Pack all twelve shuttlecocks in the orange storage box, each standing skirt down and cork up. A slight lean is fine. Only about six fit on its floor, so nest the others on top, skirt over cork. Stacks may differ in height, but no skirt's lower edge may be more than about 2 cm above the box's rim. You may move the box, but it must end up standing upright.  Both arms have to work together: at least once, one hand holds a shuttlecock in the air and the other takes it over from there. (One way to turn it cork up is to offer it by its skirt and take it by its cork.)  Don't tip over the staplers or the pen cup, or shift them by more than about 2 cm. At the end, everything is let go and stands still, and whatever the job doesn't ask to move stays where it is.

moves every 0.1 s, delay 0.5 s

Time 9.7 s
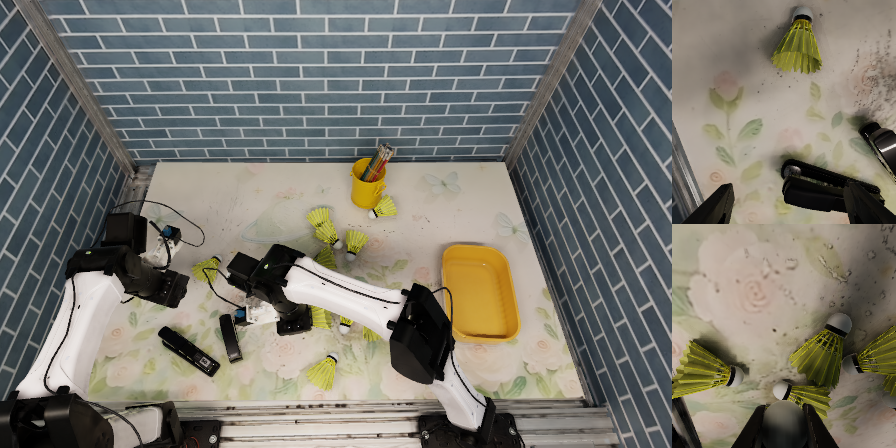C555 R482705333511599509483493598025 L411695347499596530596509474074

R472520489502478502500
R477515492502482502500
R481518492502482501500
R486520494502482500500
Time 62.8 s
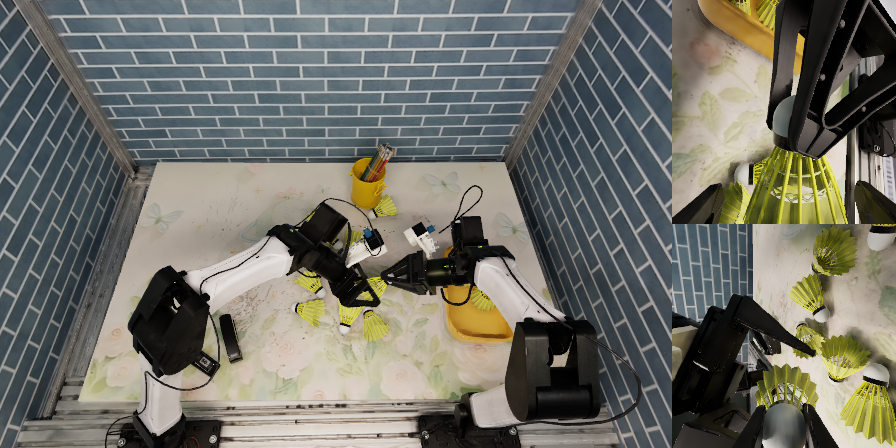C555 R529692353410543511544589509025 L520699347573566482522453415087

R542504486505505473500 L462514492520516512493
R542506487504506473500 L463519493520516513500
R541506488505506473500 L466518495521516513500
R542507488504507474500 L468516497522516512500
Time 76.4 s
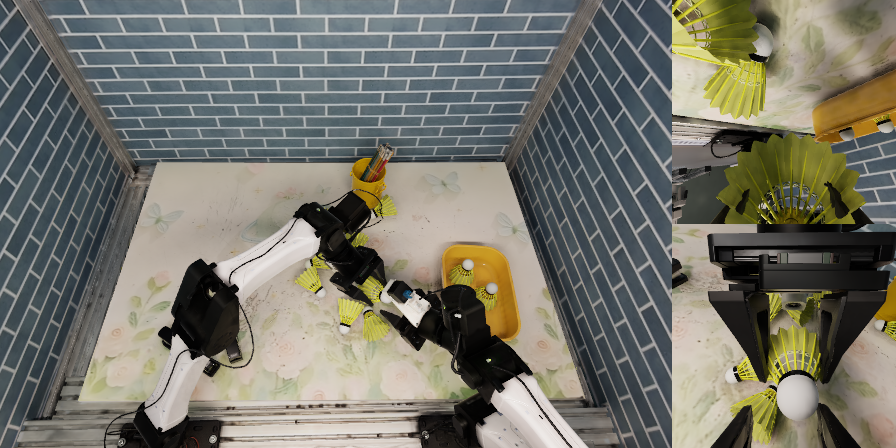C555 R528695339438552559560482578042 L525699345560573468563481575049

R500495503 L500502500
R500496503501502501494 L500502500
R500496503501502501494 L500503500
R500496503501502501488 L500502500
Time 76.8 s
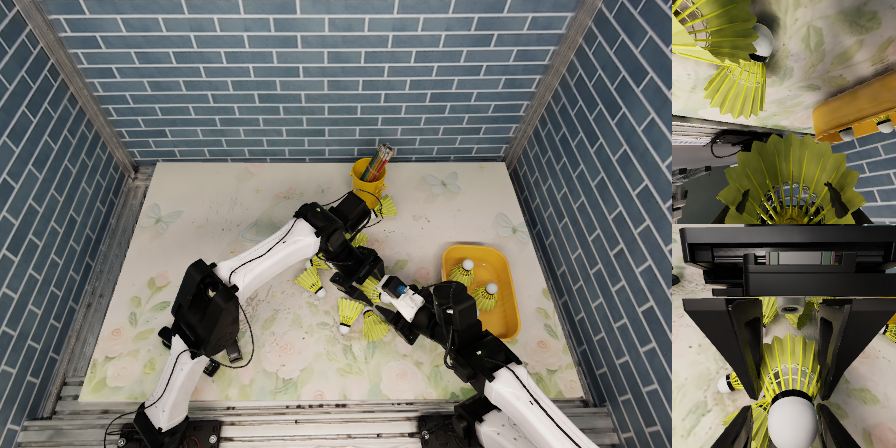C555 R527695342439550561561481577042 L525699345560573468563481575049

R500496502501501501488 L500502500
R500497501501501500488
R500498500501500500488
R499498500500500500488
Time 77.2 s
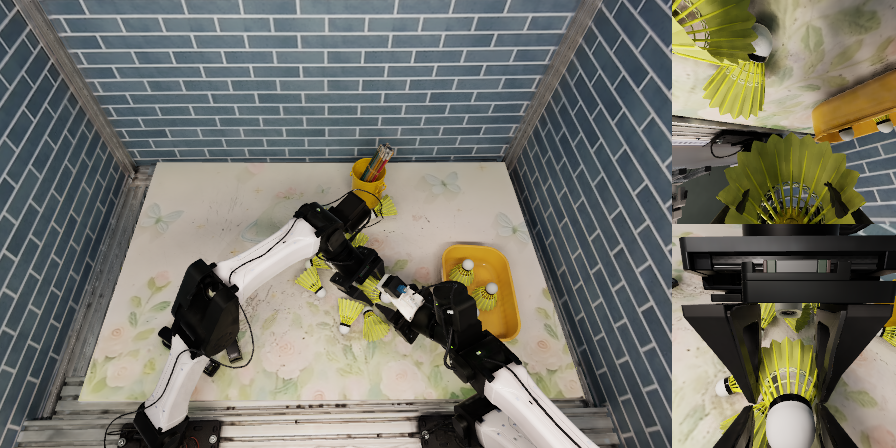C555 R526695342439549562561481577039 L525699345560573468563481575049

R499498499500499500488
R499498499500499500494
R499498499500499500494
R499498500500499500494
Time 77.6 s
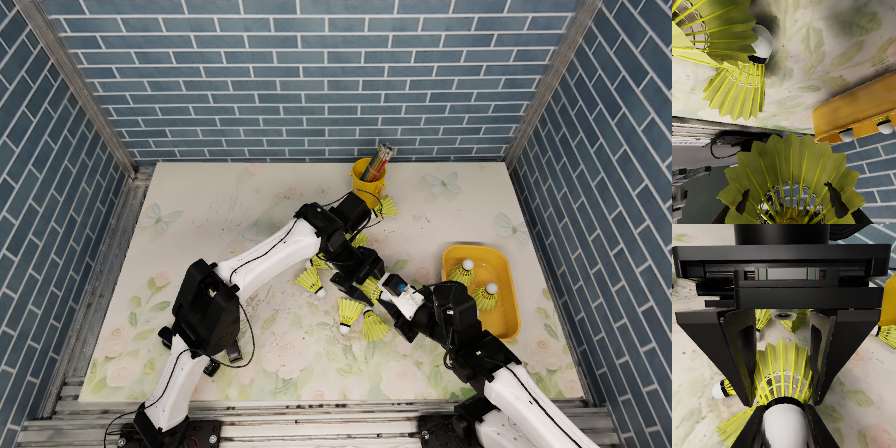C555 R527694343440549563563480575025 L525700345560573468563481575049

R499498500500499500504
R499498499
R499498500
R499498500 L500501500500499500540
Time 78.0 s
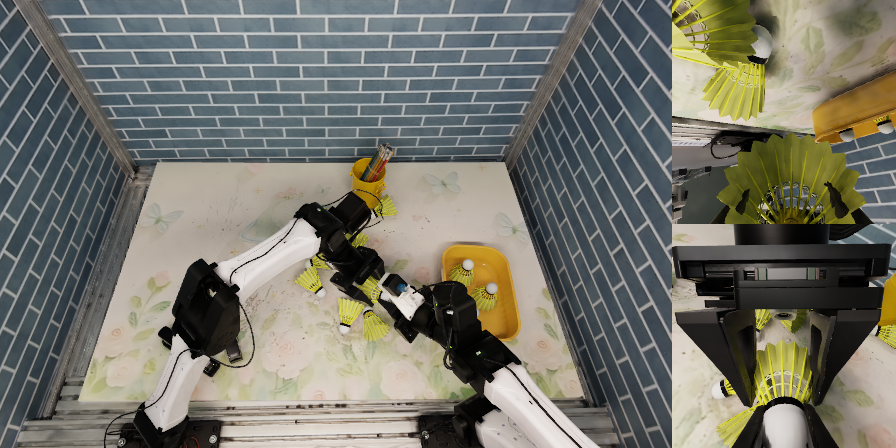C555 R527694343440549563563480575025 L525700345560573468563481575049

L499501500500499500540
L499501500500500500522
hold
R501502499 L500498500
R501502500 L500498500
R508501494 L495492502
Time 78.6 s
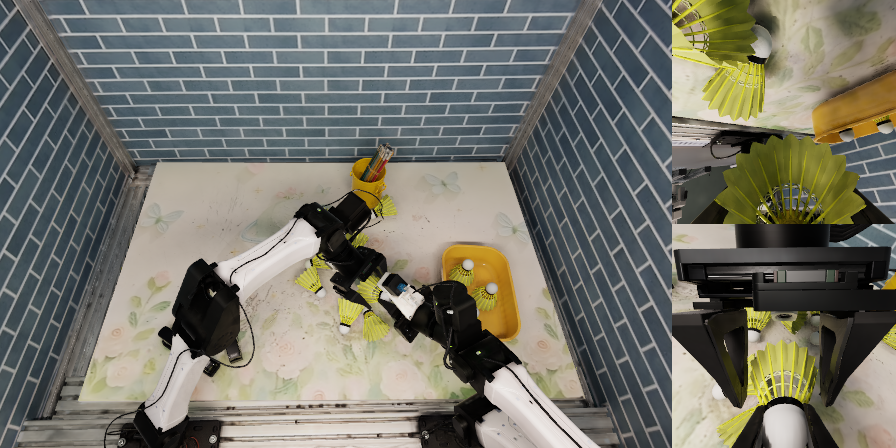C555 R526694343439548563563481575025 L525700345560573468563481575076

R515500488 L490487505
R527499486497504500500 L483479507
R537503487493507499500 L478472510502500500500
R542510492486511498500 L481482501506502503500
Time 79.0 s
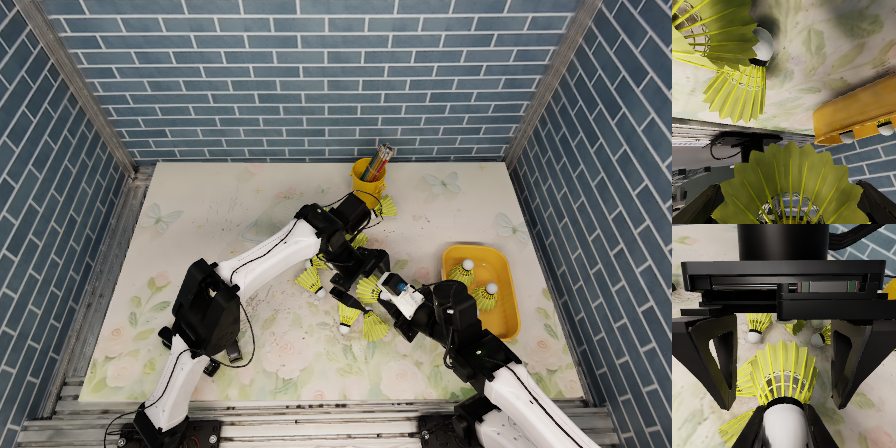C555 R526694343439548563562481576025 L525700345560573468563482575088

R542509496483514498500 L487492489510505506500
R539510500480514498500 L494501481514507509500
R537511502479515498500 L499505477516508510500
R537512504479515499500 L503506481518509509500
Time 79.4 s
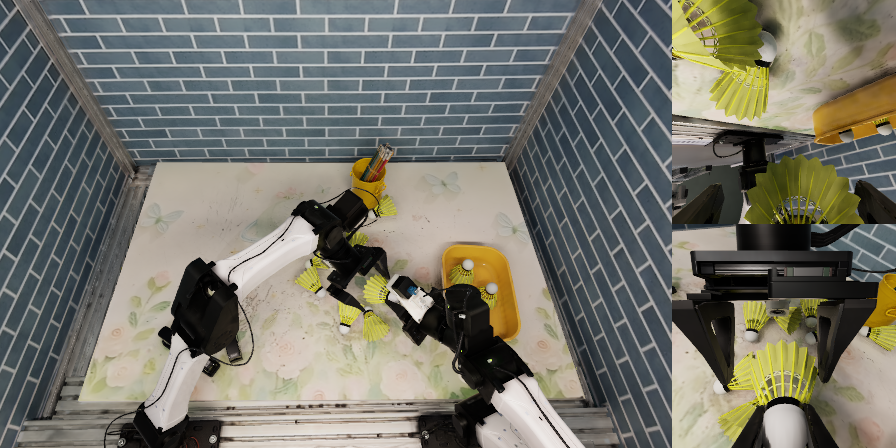C555 R532691341440546565565480573025 L522698347560574468563482576088

R537511504480516499500 L503506487519508509500
R537509505481517499500 L503505493520507508500
R536507506481517499500 L502504495521507508500
R537508506481519498500 L502503495521507508500
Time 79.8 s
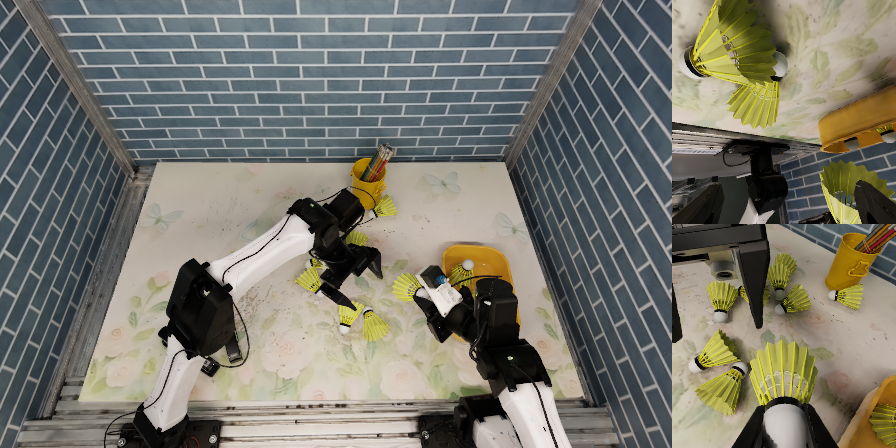C555 R547690343453556569577488562025 L519700345553580471567483572088

R539509506481520497500 L502501496521507508500
R540509504480521497500 L502499498521507508494
R541507504481522497500 L501499499521507508494
R540508504480523497500 L500499501520507509493
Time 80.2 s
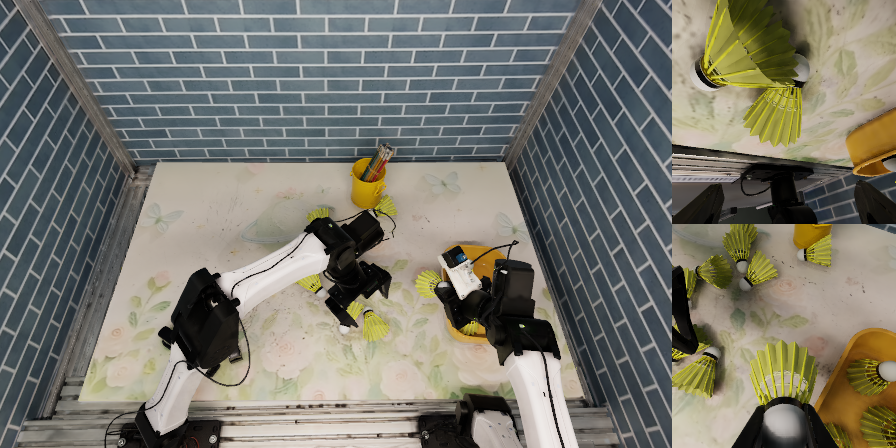C555 R558691347466569564587498549025 L521706338540589478575482563088

R539509502479523497500 L499501501520507509500
R538509501479523497500 L499501503520507510500
R537508499480523498500 L498502504519506510500
R528508495484518498500 L498502505515504508500
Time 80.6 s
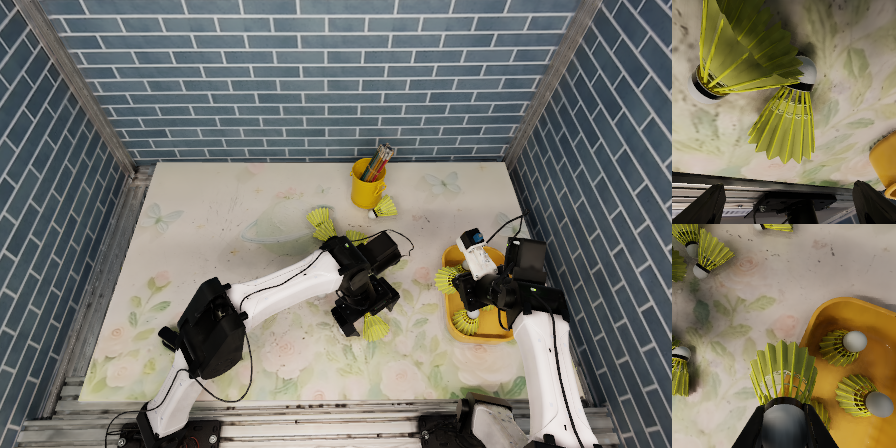C555 R569692352478580555594504533025 L523711334529595489582481554084

R524508493485516498500 L497503507513504507500
R520507492486515498500 L496504508512504507500
R520507494487514498500 L497505507511504507500
R518507493488513498500 L498506505510504507500
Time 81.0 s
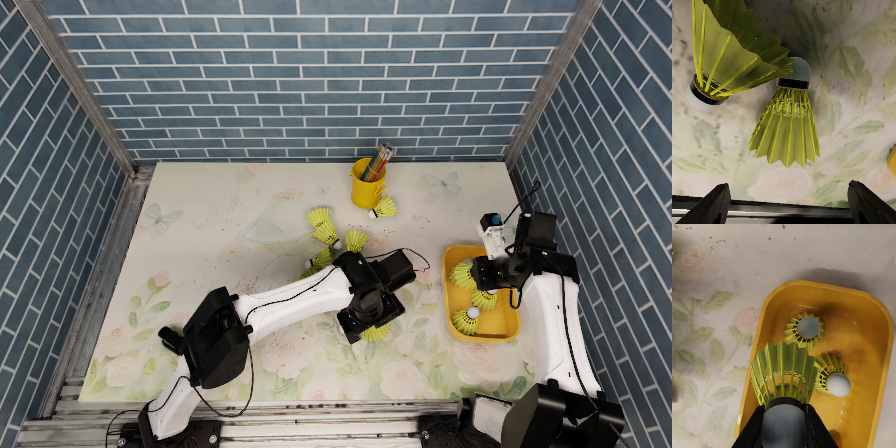C555 R580692357490589544599505513025 L524712332520598503588480544079

R514507491490510499500 L498506504508503506500
R513506491490509499500 L498504505508503505500
R513506492491509499500 L498502505508503505500
R513506493490509499500 L498503505508503505500
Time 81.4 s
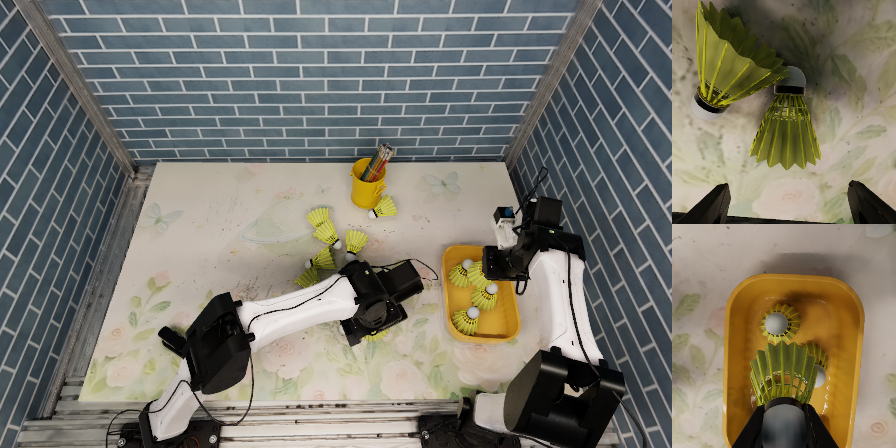C555 R587693358496594535600504499025 L523712333515598513590481539079

R513506493490509498500 L498503504507503506500
R512506492491509498500 L498504504507503505500
R509506491492507499500 L498503504505502504500
R507506490494505499500 L498500504505502503500
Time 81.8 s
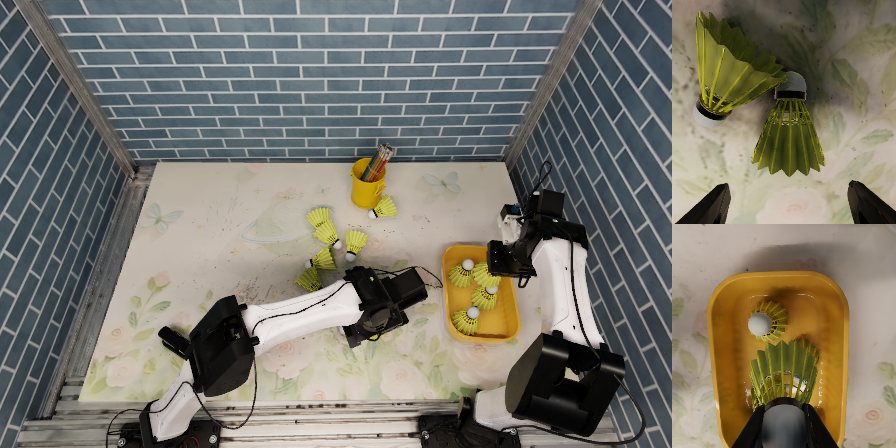C555 R590693359499596529600504491025 L523714333512598518592483536079

R506505490494504499500 L498500504504502503500
R505505490495504499500 L499500504504502502500
R505505491495504499500 L499500502503501502500
R505505491495503499500
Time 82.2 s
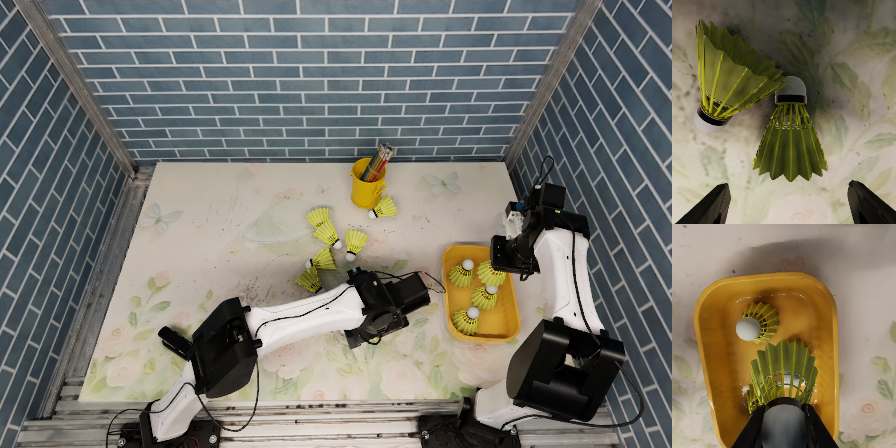C555 R592693360501597525599503486025 L523714333509597522593484533079

R504505493496503499500
R503504495497502499500
R501503497
R500502498
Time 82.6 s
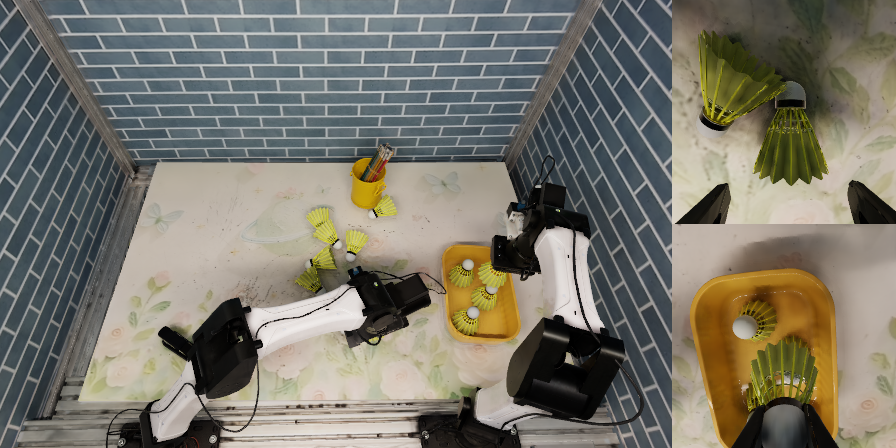C555 R593693360501597523599503484025 L523714334508597524594485532079

R499502499
R499502499
R499502499
hold
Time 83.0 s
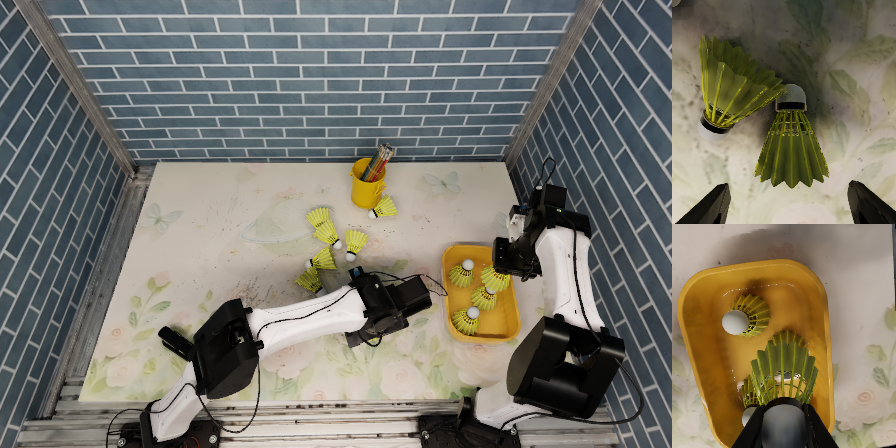C555 R594694358503598520598501482025 L523715334507596526594485531079

R499502499
hold
hold
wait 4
R500512500 L503512503499501500500
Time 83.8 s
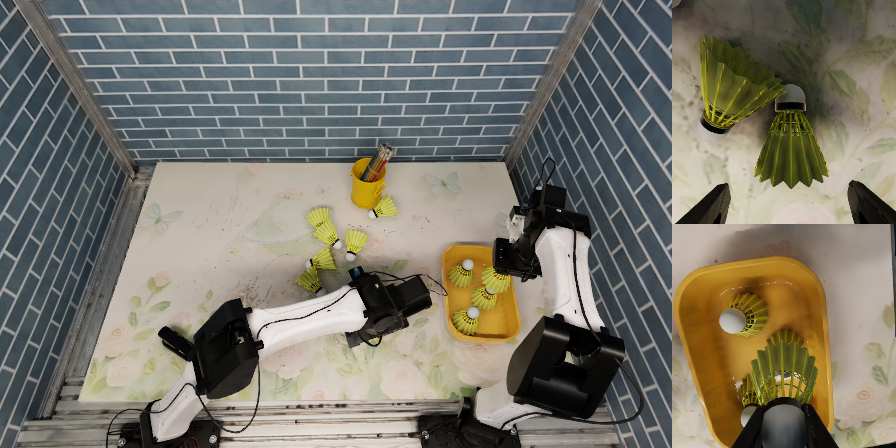C555 R594694358503598520598500481025 L523715334507596526594485531079

R500524498 L505524506498502499500
R500533499 L505532508
R502532504504500498500 L505536508
R504522510506500497500 L502530508
R505515512507500497500 L501524507
R505504513507500497500 L500515505
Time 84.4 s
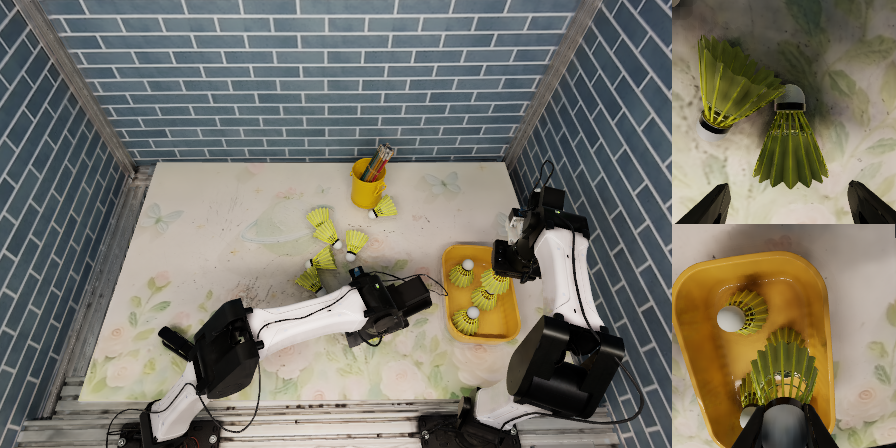C555 R594697357503598518598501481025 L523715334507596526594485531079

R504500510505500498500 L499509503
R503497508504500498500 L498507502
R503497506503500499500 L497507501
R502497505 L496507501498500501494
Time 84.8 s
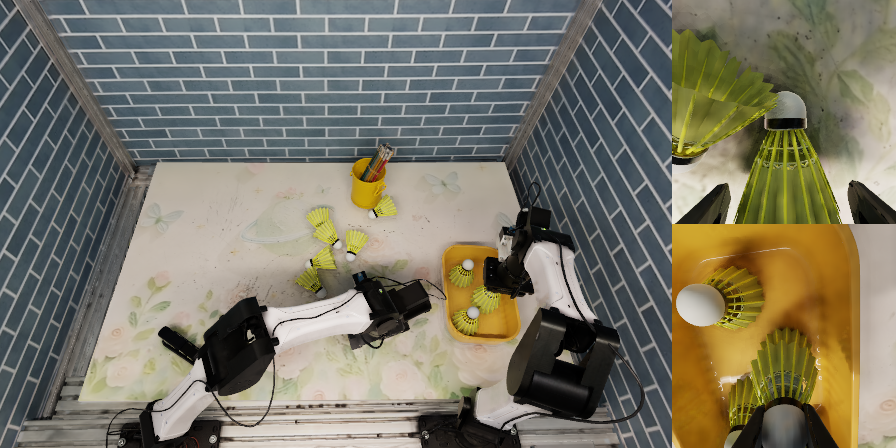C555 R593709354502599515598501481025 L525724336507597525594486530079

R502497504 L496506501498500501494
R502498504 L497505500499500501488
R501498503 L498503499499500501488
R501498502 L500501499500500500488
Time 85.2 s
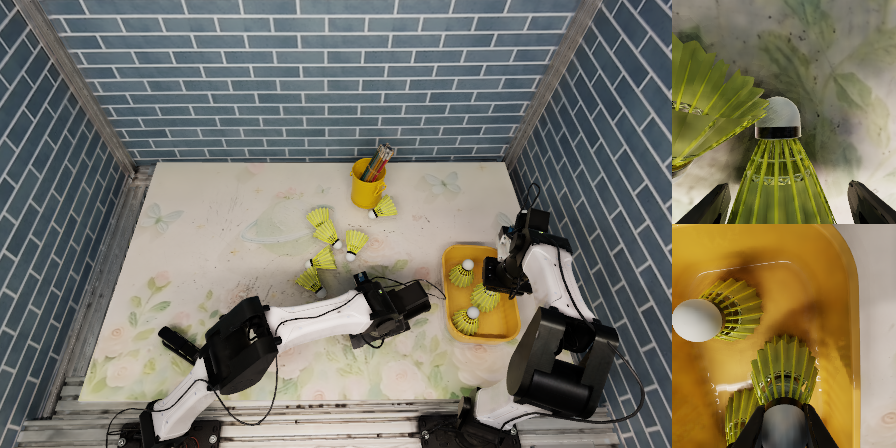C555 R594710356503598518598501481025 L526726337509596525594484529079

R501498501 L501500499500500500488
R501498501 L500499499500500500488
R501498501 L500499499500500500488
R501498501 L500499499500500500494
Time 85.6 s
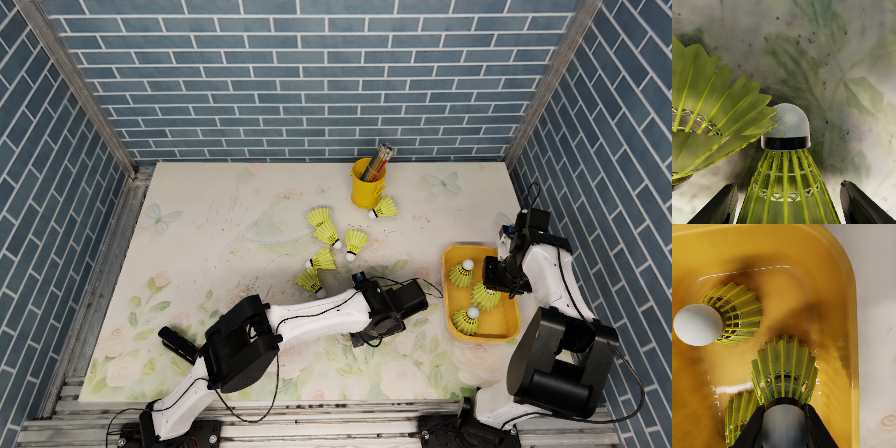C555 R594710356503598519598500481025 L525727337508597524594485530066

L500499499500500500494
R500498501500500499519 L500499499500500500494
R500498501500499499519 L500499499500500500504
R500498501500499500513 L500499500
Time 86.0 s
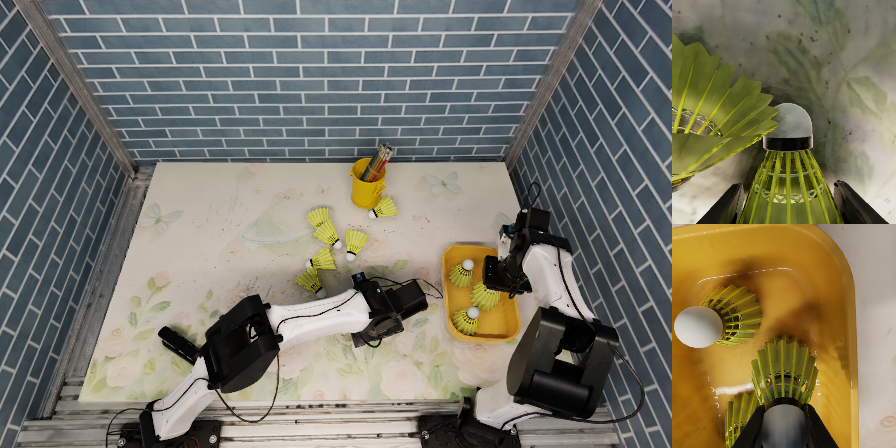C555 R594710357503598520598500481025 L525728337508597524594485530061

hold
hold
hold
R497488498
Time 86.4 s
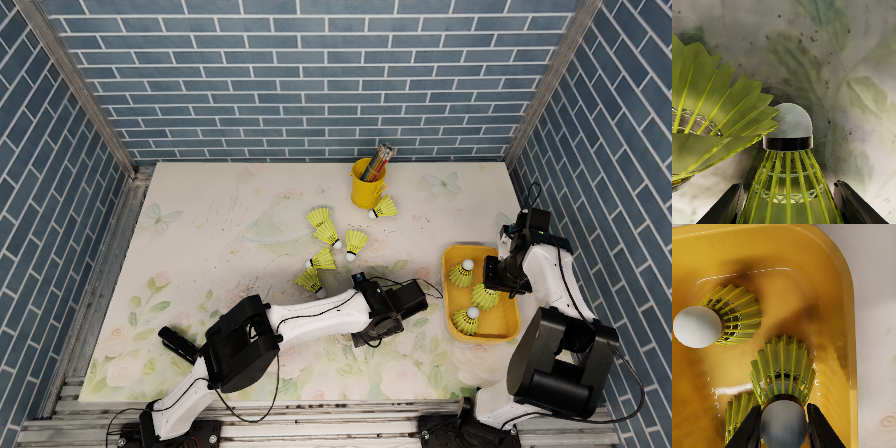C555 R594710357503598520598500481036 L525728337508597524594485530061

R495475498499499503500
R483468498499497508500 L499488496501501500500
R471470495498495514500 L498476494502502499500
R457480490495493519500 L494463495506509497500
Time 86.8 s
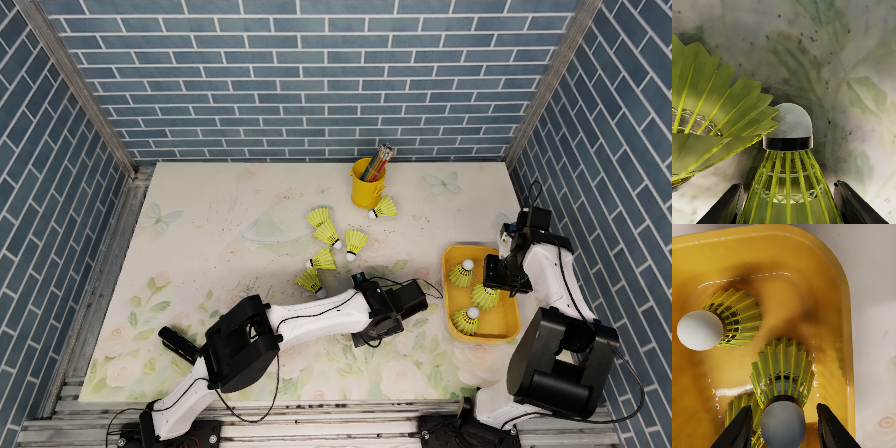C555 R594709357504598520598500481043 L525728337508597524594485530061

R448485488494492522500 L491451497510515495500
R443489489494492523500 L490446502514520492500
R443492491495493524500 L494446510517522489500
R444493492495494524500 L496456515518522489500
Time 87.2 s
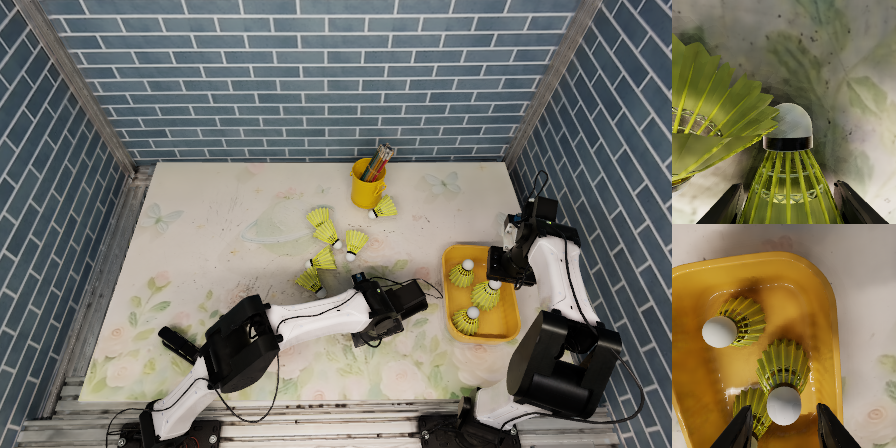C555 R594702359502598522598502482043 L525728337508597523594485530061

R445493493495494524500 L497464517519523489500
R446492494495494524500 L498468521519522489500
R447492494495495525500 L499467522520522488500
R447491494494495525500 L503464522520523486500
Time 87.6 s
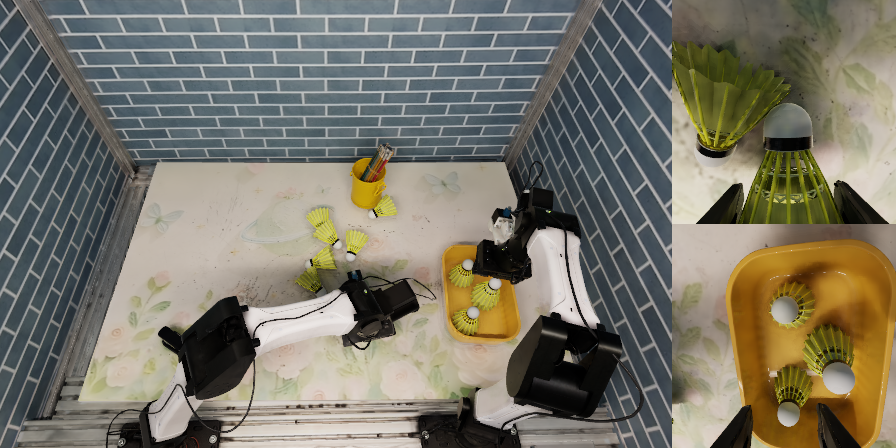C555 R582696357485597519598517490043 L519719334512596526597483516061

R447490495494495525500 L504464520519524486500
R447490495494494525500 L506464518519525485500
R448489495495494525500 L507465517519525485500
R449488495495495525500 L507466514519525485500
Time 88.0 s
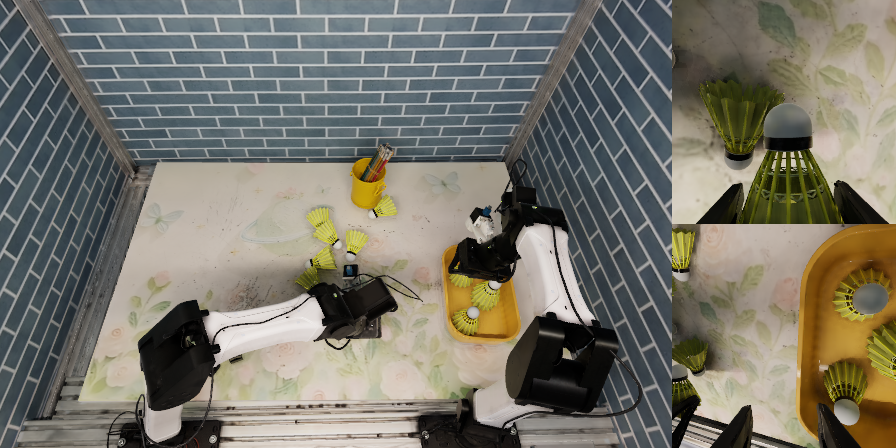C555 R567694357465593515593535496043 L515713336524591533597477492061

R449488494494495525500 L508466514520525485500
R450489495494495525500 L509465512520526484500
R452491495494495524500 L510465511520525484500
R464494496494496519500 L512467509517520486500
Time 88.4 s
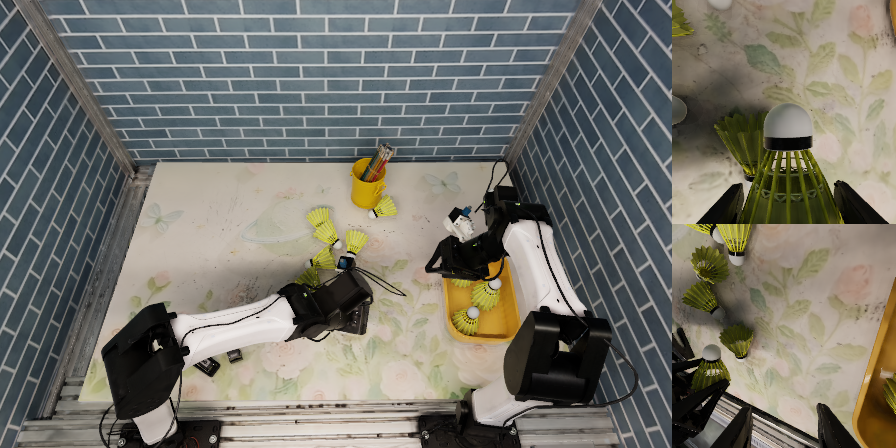C555 R554692356447584508585553501043 L511710340538585537591473469061

R469497495494497517500 L513467508516518487500
R472500495494497516500 L513468506515516487500
R473500495495497516500 L509470506514514487500
R475501495495497514500 L508471506513512488500
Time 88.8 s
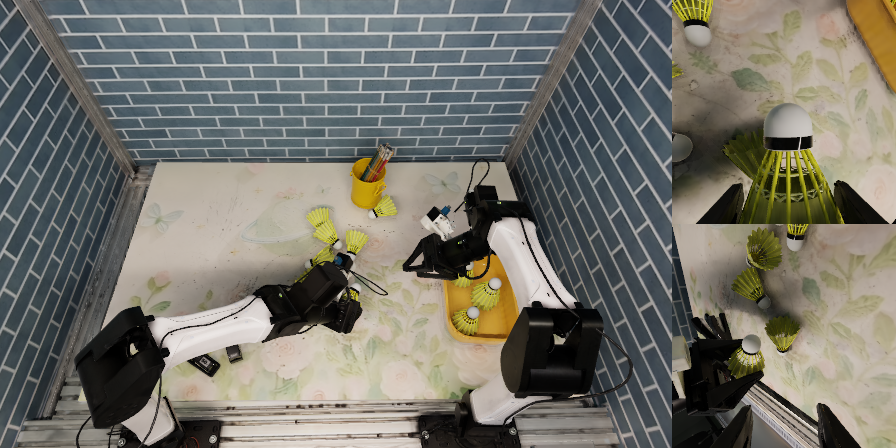C555 R540688355431573502573568505043 L508708342552577537579472446061

R481501495495499512500 L509471506511510489500
R484502495495499510500 L509470505510509489500
R485503495495499510500 L508471505510508490500
R484504495495498510500 L507473505510507490500
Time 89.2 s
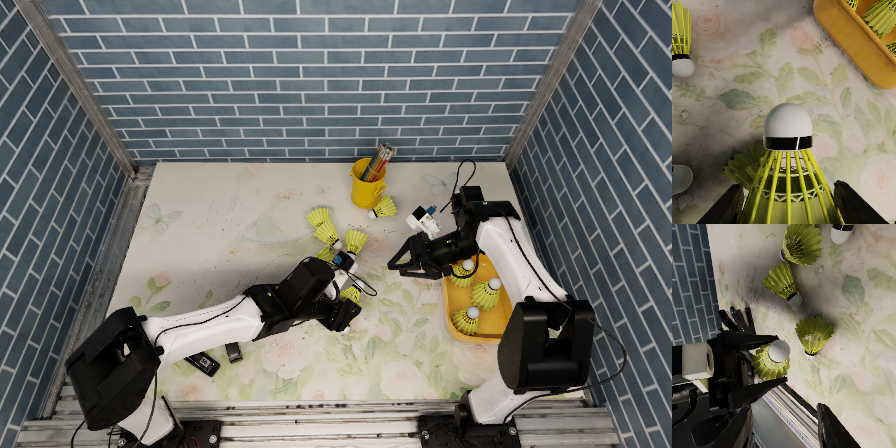C555 R532687354423564498563577506043 L509706344562571534568473432061

R484505494494498510500 L506473505510507490500
R484506494494498510500 L506474504510507490500
R487504494495498508500 L506473505509506490500
R490503495495499507500 L507473504508505491500
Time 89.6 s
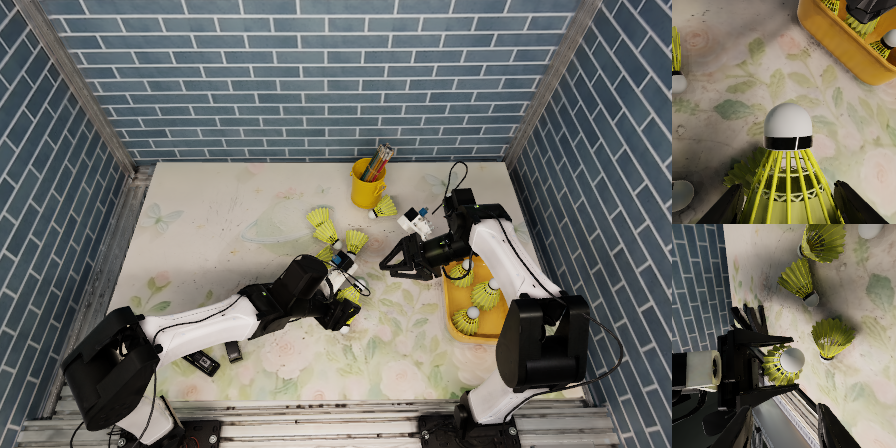C555 R528687354419558496558581507043 L509705344567567531561474425061

R492502495495499506500 L507473504508504491500
R493502495495500505500 L506474504507503492500
R494503494495499505500 L506474505507502492500
R494503494495499505500 L505477505506501493500
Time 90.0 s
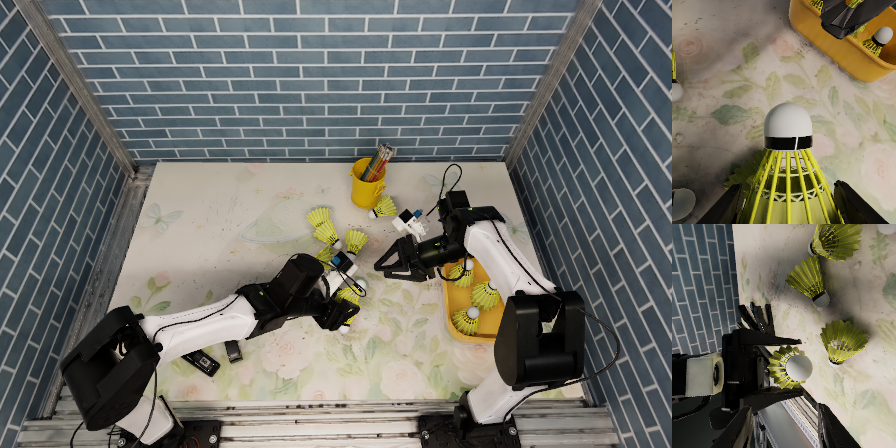C555 R525688354416554494553584507043 L509705344570565530557475422061

R495502495496499504500 L504485504504501495500
R497501496497500503500 L502494502502500497500
R498500498
hold
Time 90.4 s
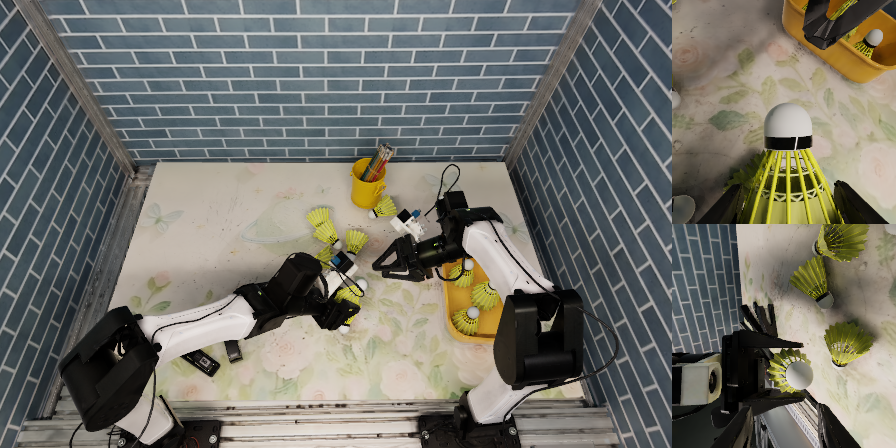C555 R524688354415552494552585507043 L510703344572563529554476419061

L499502499
hold
hold
hold
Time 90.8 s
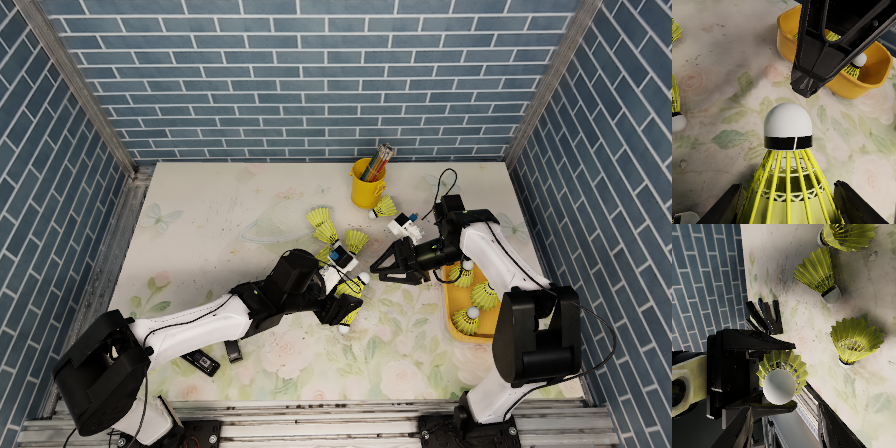C555 R523689353413549491549587504043 L511698346576557531552476418061

hold
hold
hold
R490503496
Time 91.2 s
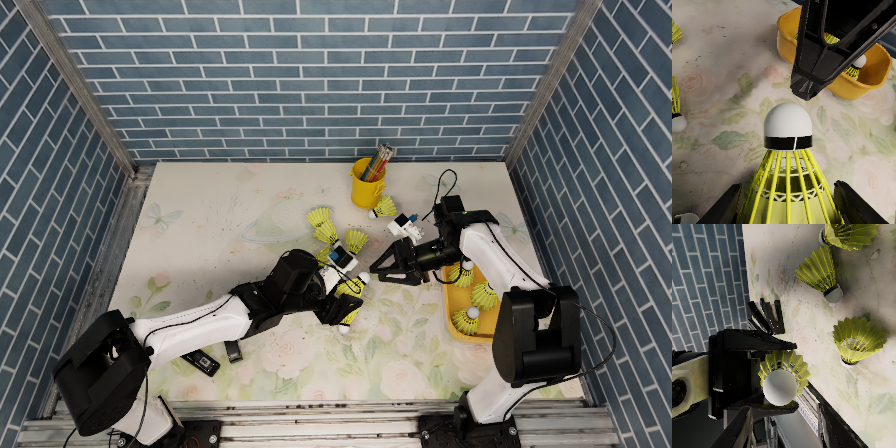C555 R522689353413548491548588503043 L511698346576557531552476418061

R480507493
R477508494
R481504501503501500500
R489501508504502500500
R493500508504503499500
R497499506504502499500
R499499505503502499500
R501498505504501498500
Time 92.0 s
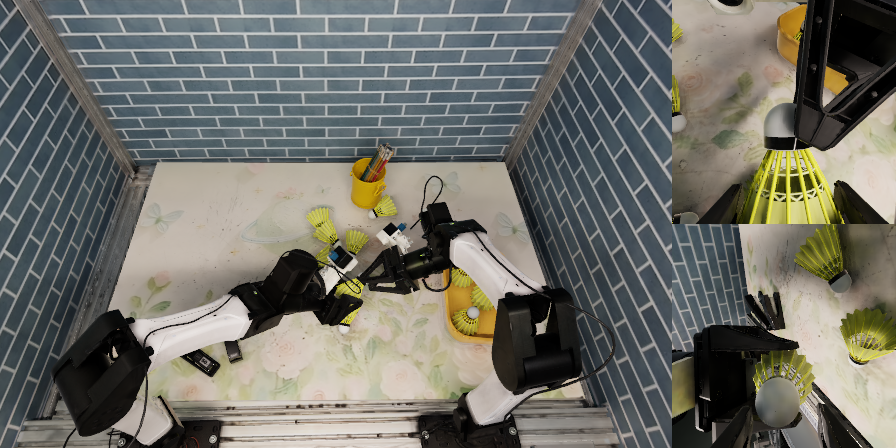C555 R516692349413548488548588501043 L511698346576557531552476418061

R502498504503501498500
R502498503503501498494
R502498503503501498494
R502498503503501498488
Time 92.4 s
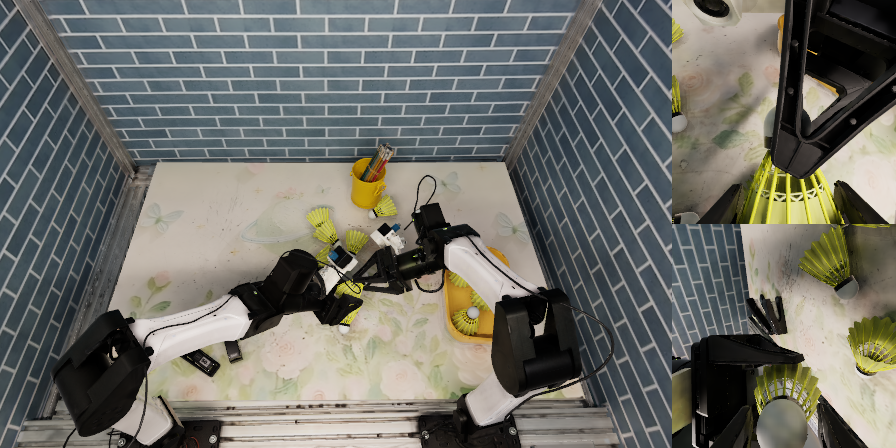C555 R513693350413547489547588501043 L511698346576557532552476418061

R501499503503501499488
R501500503502501499488
R500500502501500500488
R500500501501500500488
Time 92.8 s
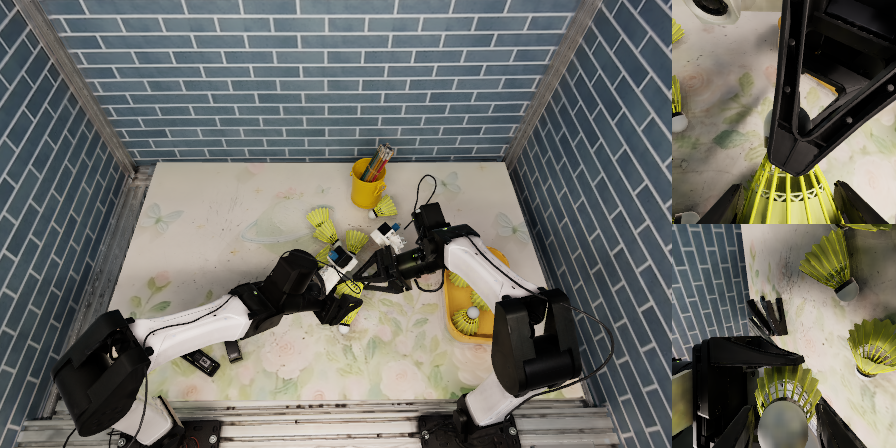C555 R513693350413547490547588502039 L511698346576557532552476418061

R500500501501500500488
R500500501501500500494
R500500501501500500494
R500500501501500500494
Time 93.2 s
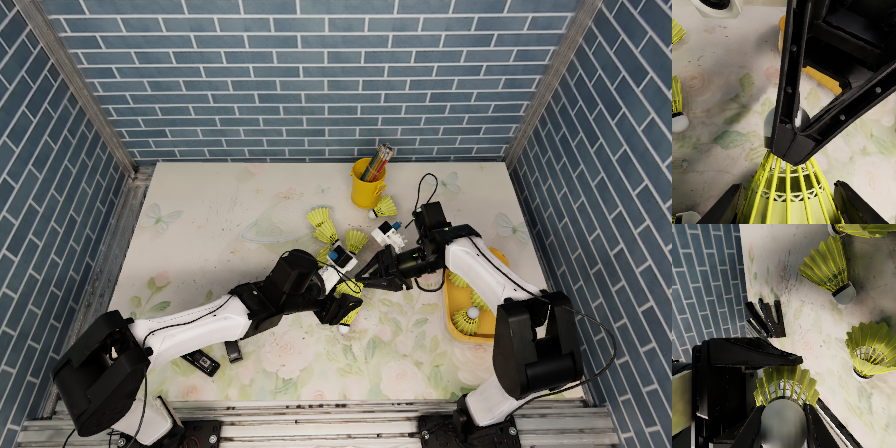C555 R514692350413549491549587503025 L511698346576557532552476418061

R500500501501500500504
hold
hold
L500501500499501501528
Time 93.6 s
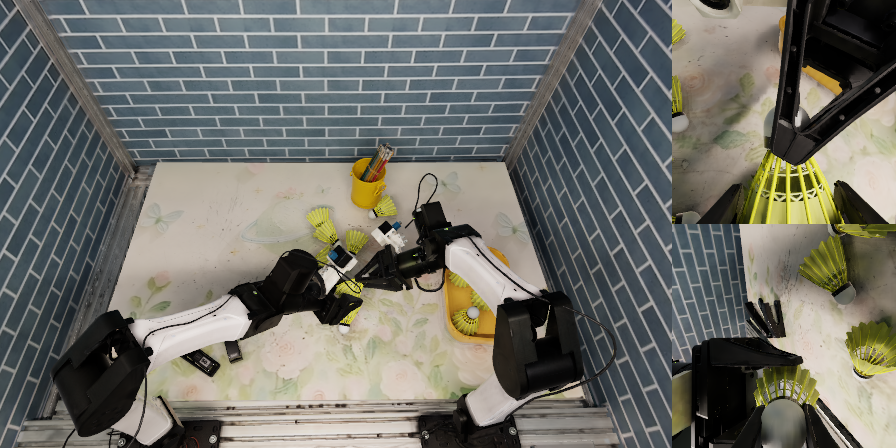C555 R514692350413549491549587503025 L511698346576557532552476418061

L500501500499501501528
L501500500500501500516
R501500498 L502498501
R501500497 L503497502
R501500497 L503497502
R508501502 L495492499
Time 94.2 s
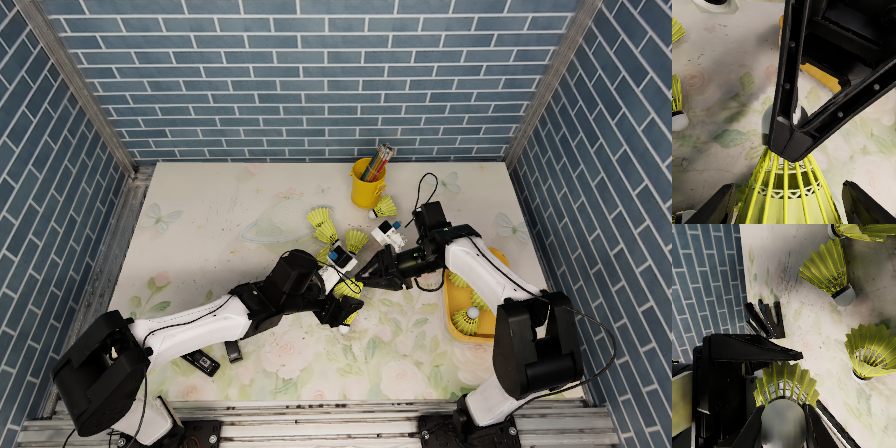C555 R514692351413549492549587504025 L510699345575557532552476418080

R516500507 L488487496
R527499514 L475481494501500501500
R534499520 L464479491500499504500
R539501517501500495500 L456486492499499510494
R540500512503501490500 L452496492497499515494
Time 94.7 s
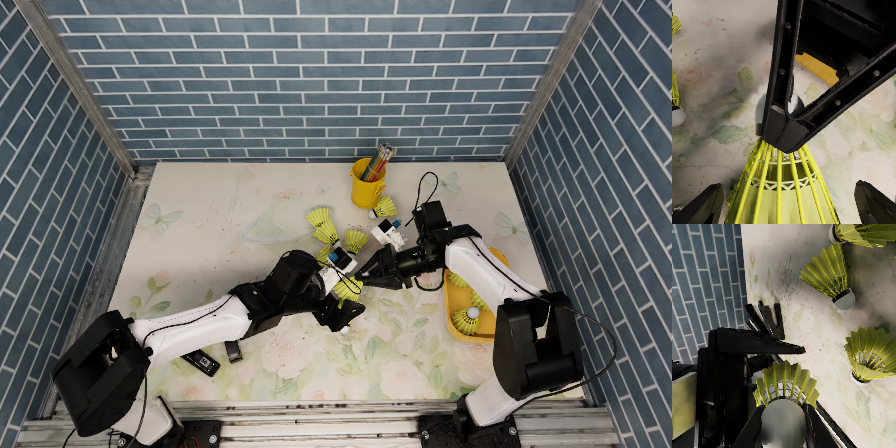C555 R514692351413549492549587505025 L510699345575558531552476418088

R541500507506503484500 L449507495495498520489
R543501508508504480500 L449508498495498521492
R545500508509506477500 L449506501497499521500
R546496510511506476500 L448506502498499521500
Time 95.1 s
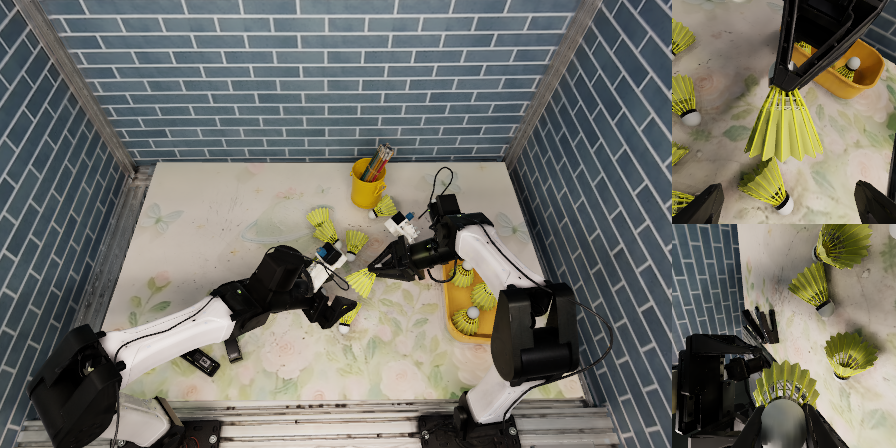C555 R522692357414550495550586505025 L504691344576556533552477418086

R547495511511507475500 L448507503498499521500
R547497512511507475500 L448507503497499521500
R548498512511507474500 L449507503498499521500
R548498513511508474500 L449506503498499522500
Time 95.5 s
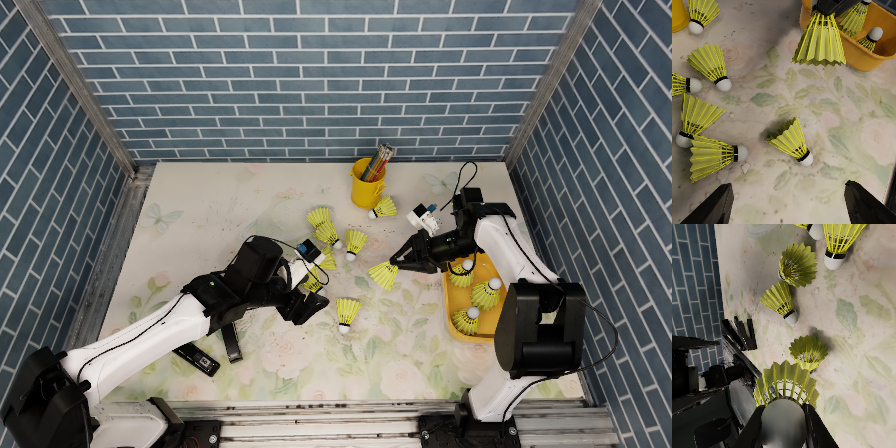C555 R535692361422562503562578508025 L490691344565568532557483420075

R549496515512508474500 L449508503498499522500
R549494518514508474500 L448507504497499522500
R550494519514508474500 L448509504497499522500
R548495518514508475500 L451509503496499522500
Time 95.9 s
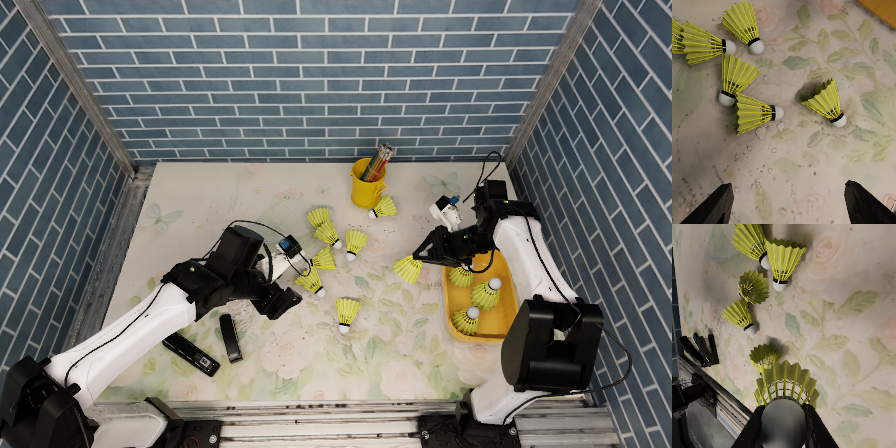C555 R548691364438577516579561511025 L475692347551580532561492421075

R537498514510506481500 L463509500496500517500
R533500512508505483500 L468507500496500515500
R529500512507505485500 L470506500497499514500
R528500511507505486500 L471505501497499513500
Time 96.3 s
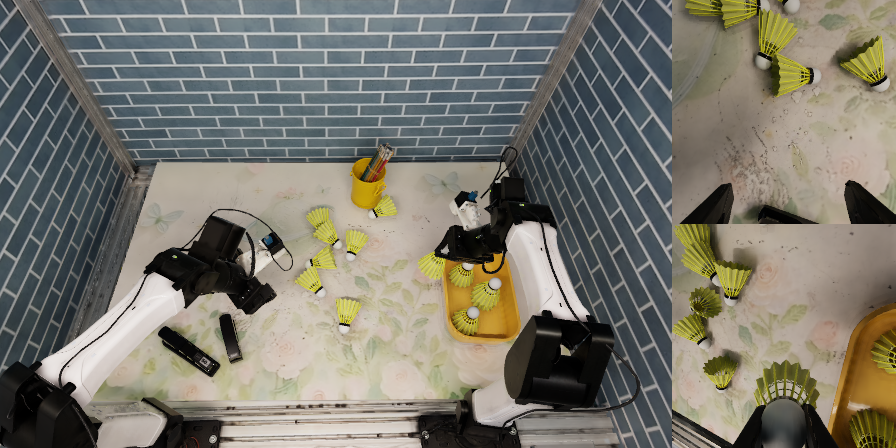C555 R562690367460587529592539510025 L461693349536588532564503423075

R525498510507505487500 L474504501497499512500
R520498508506504490500 L480503500497499509500
R517498508506503492500 L483502500497499508500
R516498508505503493500 L484502499498499507500
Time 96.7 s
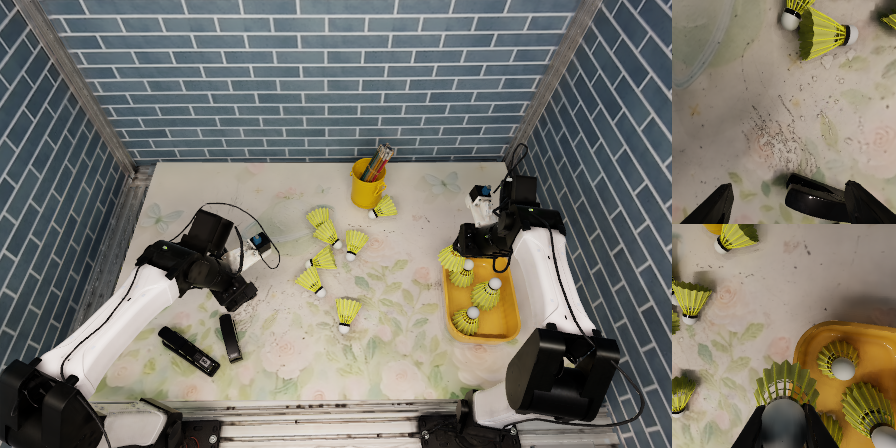C555 R572689370478589540597521508025 L451695350523592531563510423075

R516498508505503493500 L484502500498499507500
R516497508505503493500 L484502500498499507500
R515498507505503493500 L484502499497498508500
R515497507505503493500 L485502499497498507500
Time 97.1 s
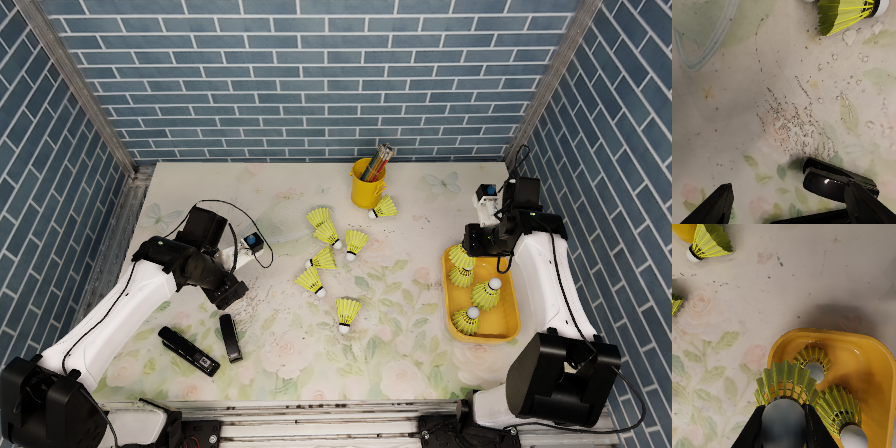C555 R577689372488589544599510506025 L445696351515594530563515423075

R512498506504502494500 L488502499497499506500
R510498506504502496500 L490502498497499505500
R508498505503502497500 L492501498498499504500
R506498505503502498500 L493501498498499503500
